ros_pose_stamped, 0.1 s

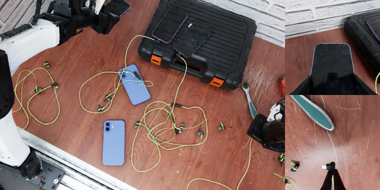R 387 -295 54, 4 -1 -100, -20 -98 0, 6. L 557 307 119, 77 -25 -58, -30 -95 1, 72. Camera 149 1 758, 28 12 -95, 42 -91 1
right_pose: {position: {x: 0.3871, y: -0.2951, z: 0.0541}, orientation: {x: 0.995, y: -0.099, z: 0.019, w: 0.001}}
right_gripper: {position: 0.0060}
left_pose: {position: {x: 0.5571, y: 0.3071, z: 0.1191}, orientation: {x: 0.879, y: -0.130, z: 0.452, w: 0.075}}
left_gripper: {position: 0.0717}

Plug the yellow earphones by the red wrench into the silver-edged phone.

right_pose: {position: {x: 0.3861, y: -0.2951, z: 0.0520}, orientation: {x: 0.995, y: -0.098, z: 0.017, w: 0.001}}
right_gripper: {position: 0.0000}
left_pose: {position: {x: 0.5559, y: 0.3051, z: 0.1255}, orientation: {x: 0.881, y: -0.129, z: 0.449, w: 0.076}}
left_gripper: {position: 0.0303}
